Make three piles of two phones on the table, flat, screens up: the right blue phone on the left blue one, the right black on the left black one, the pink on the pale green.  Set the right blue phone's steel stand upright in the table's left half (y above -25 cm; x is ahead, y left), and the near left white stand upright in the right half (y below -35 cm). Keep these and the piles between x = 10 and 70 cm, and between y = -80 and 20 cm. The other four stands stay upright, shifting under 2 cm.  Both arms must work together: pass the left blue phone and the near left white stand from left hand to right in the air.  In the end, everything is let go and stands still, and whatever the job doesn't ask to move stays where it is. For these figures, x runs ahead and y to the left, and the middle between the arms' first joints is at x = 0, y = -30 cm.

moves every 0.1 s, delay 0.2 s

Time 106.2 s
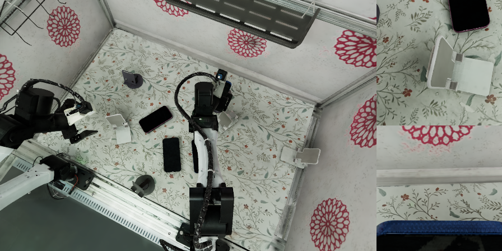C572 R531665342543550575588495453071 L410669309545582535542515410092

R488491466478489505490
R489490464479489505490
R489491463480490505490
R489495461479490505490
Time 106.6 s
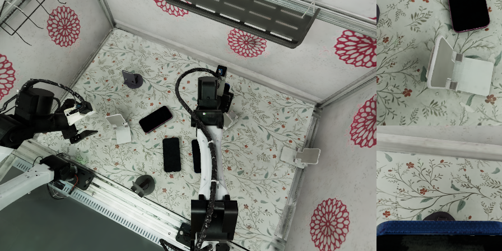C572 R528666336534567566592490463071 L410669309545582535542515410092

R488500459479491505490
R488504459478491505490
R488512457477491505490
R488518457477491505490
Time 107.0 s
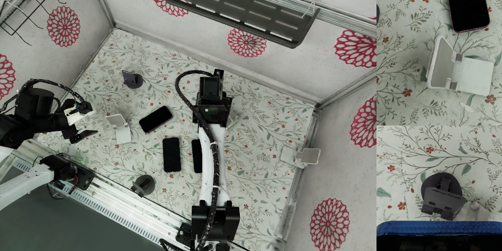C572 R524667325523584550596488475071 L410669309545582535542515410092

R487525457476491505490
R487530456475491505490
R490524466481493504490
R490527466481493504490
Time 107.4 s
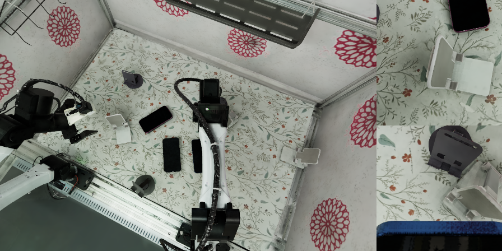C572 R520672314515593533598489486071 L410669309545582535542515410092

R489531464479493504490
R490531466481494504490
R489536463478494504490
R488538460477493504490
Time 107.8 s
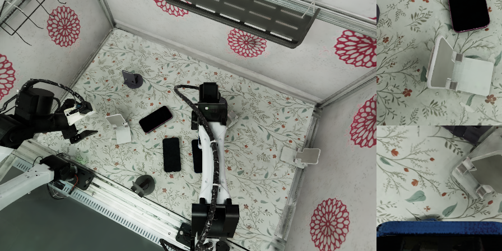C572 R519677308511597522599491492071 L410669309545582535542515410092

R489533464480493504490
R489534465480493504490
R490531468481493504490
R491530469482494504490
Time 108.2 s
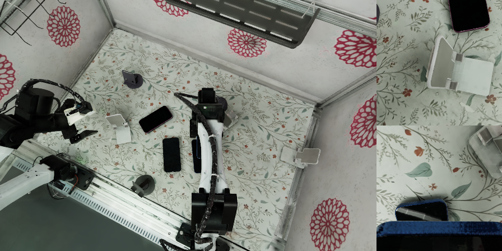C572 R516688301507600505600493499071 L410669309545582535542515410092

R491527469482494503490
R492519472485496503490
R494516476487496502490
R495515478489497502490
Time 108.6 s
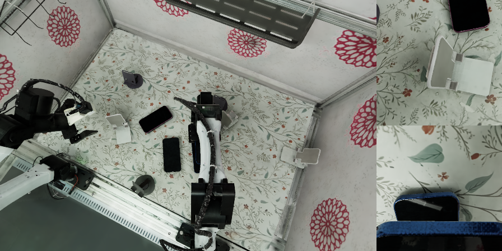C572 R515695297504600495600496504071 L410669309545582535542515410092

R496516478489497502490
R496517478489498502490
R496517480490498502490
R496516481490498502490
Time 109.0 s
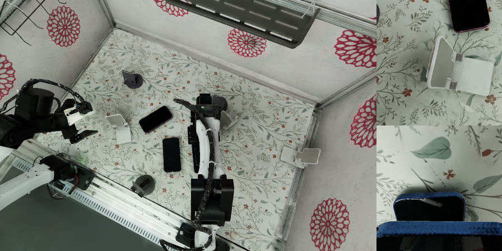C572 R514698296503600492600497506071 L410669309545582535542515410092

R496515481490498501490
R497512481491498501490
R497509481491499501490
R497507481492499501490
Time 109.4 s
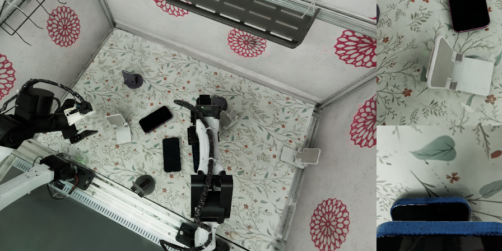C572 R514701296503599490600498507071 L410669309545582535542515410092

R497506481492499501490
R497506481492499501490
R497506481492499501490
R497504483493499501490
R497502488495499501490
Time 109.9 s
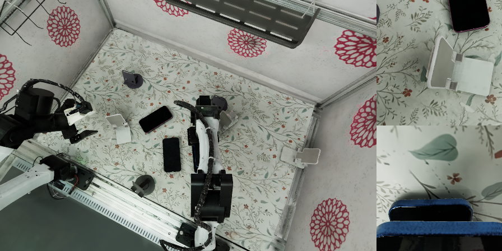C572 R514702295503599488600498507071 L410669309545582535542515410092

R498500492496499501490
R499500495
R500500497
hold
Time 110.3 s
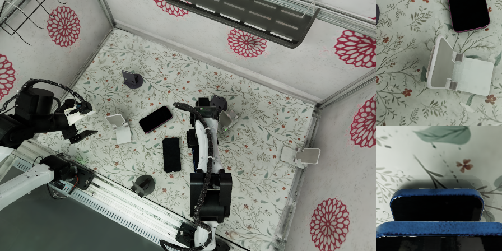C572 R513702292502599484600499508071 L410669309545582535542515410092

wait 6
R501504498
R501508496
R501511493500499500490
R501510495
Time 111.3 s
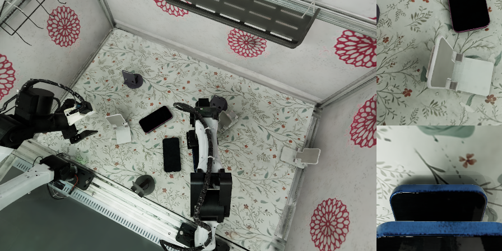C572 R513703291502598483600500509071 L410669309545582535542515410092

R501506500503498500490
R501504504505499500490
R501503506505499499490
R501504505505500499490
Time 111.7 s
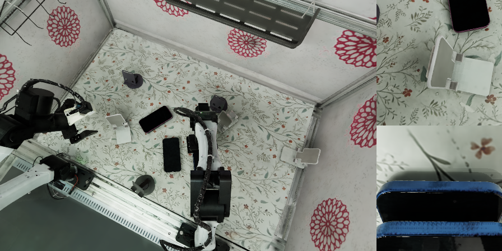C572 R513708287502598480600500510071 L410669309545582535542515410092

R501501506504500499490
R501501505504500499490
R501503505503500499490
R501503504503500499490
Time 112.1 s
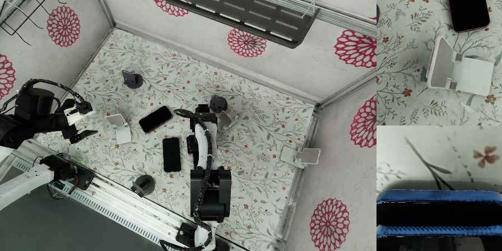C572 R513709288502598481600500510071 L410669309545582535542515410092

R500502504503500499490
R501502503
R501502503
R501502503
R500502503
R500502503
R500502503
R500501501501500500522 L500500500500500500460
R500500500500500500522 L500500500500500500460
R500500501500500500517 L500500500500500500472
L500500500500500500493
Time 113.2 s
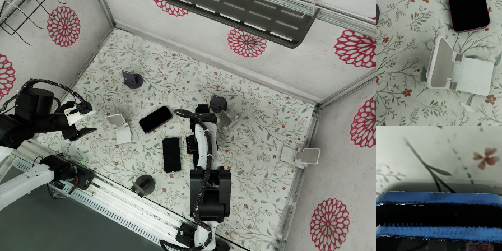C572 R513710288502598481599500510084 L410669309545582535542515410063

R500489502
R500480502
R500468503
R500460505
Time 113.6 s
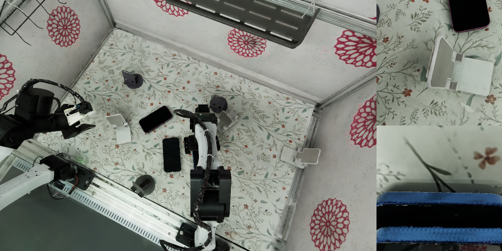C572 R513709287502598480599500510092 L410669309545582535542515410046

R497457504507500501500
R495456503513499502500
R487460502519498503500
R480466504524498504500
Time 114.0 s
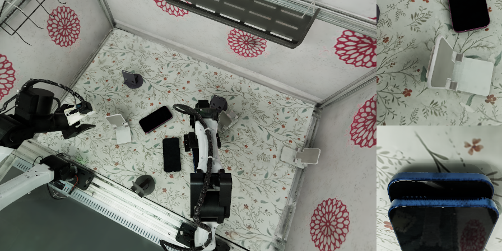C572 R513700289502599483599500510092 L410669309545582535542515410046

R474477508527498504500
R471483515529498505500
R470487520531500506500 L501504506498501499500
R469486524533500506500 L503509511495503498500
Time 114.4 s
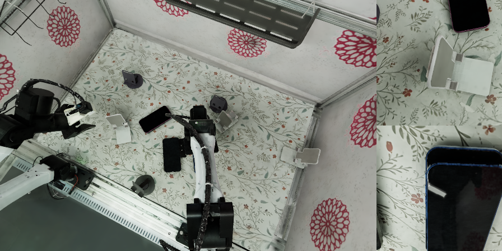C572 R507694285500600498599500514092 L410669309545582535542515410046

R467485526535501507500 L504510516491506496500
R465483528536501507500 L506508517489510494500
R464482530537502507500 L508502516487514491500
R463480531537502508500 L509497513486517488500
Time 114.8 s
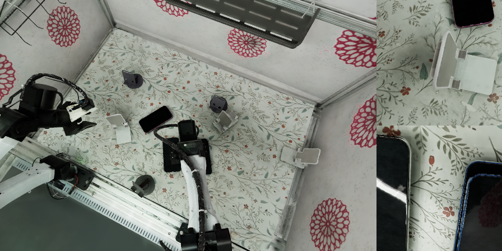C572 R496695283496597522598500519092 L408675313544586525542505409046

R465477532536503508500 L515503505486518488500
R469474533535503508500 L519511497486516489500
R472471533532504508500 L521514490487514490500
R481470531526505507500 L516507490491509492500
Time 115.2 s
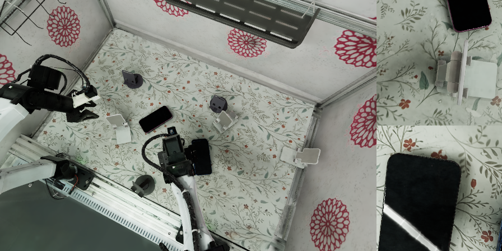C572 R487697284491591541597499523092 L410677320551585511533492406046

R484469529523505507500 L514504491495506493500
R486469526522505506500 L514503492497505494500
R485472522520504506500 L514505492498504495500
R485472520518504506500 L513509491496503496500
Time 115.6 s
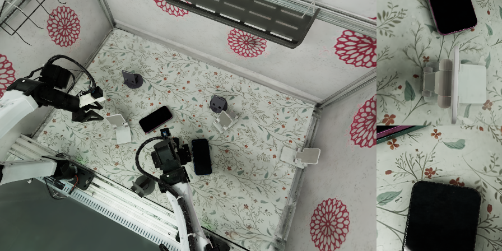C572 R481696287489583555597498522092 L414681320555583501525485404046

R487471521518504506500 L511511490495502497500
R488472520517504506500 L510511490495501497500
R488473518517504506500 L509511491495500497500
R489474518516504506500 L509510491494500497500
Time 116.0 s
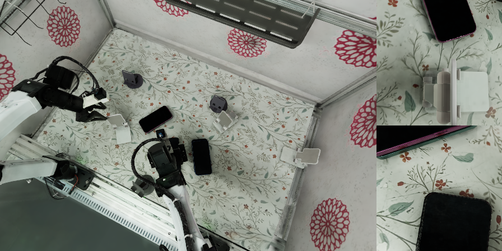C572 R477695288489580560597497523092 L416682320556583501522486404046

R491474518515504506500 L507507491495500497500
R494474518514504506500 L505506491495500498500
R496475517512504506500 L503505490494501498500
R496476516512503505500 L503504490494501498500
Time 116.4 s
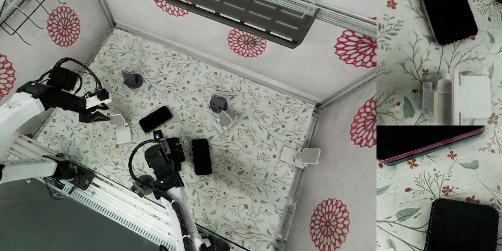C572 R475695289488577563597496523092 L418684320557582502523486404046

R496476515511503505500 L503504489494501498500
R496476515511503505500 L503503489494501498500
R496478514510503505500 L503503490495501498500
R496481512509502505500 L502503491495501499500
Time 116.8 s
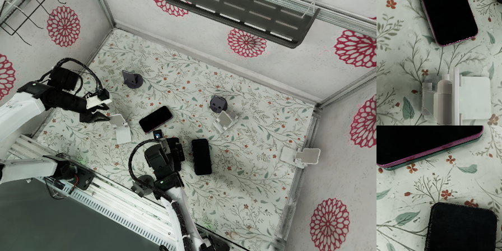C572 R475694289488576564598496522092 L418684320557582501523485404046

R497487509506501503500 L501502493496500499500
R498493505504500502500 L500501496
R499497502 L499500497
hold
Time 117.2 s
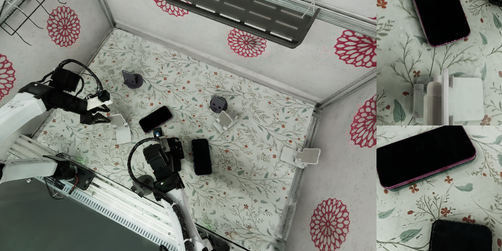C572 R474689293487570570598498520092 L419685318558581497522481404046

hold
R501502499
R501502499
R501502499
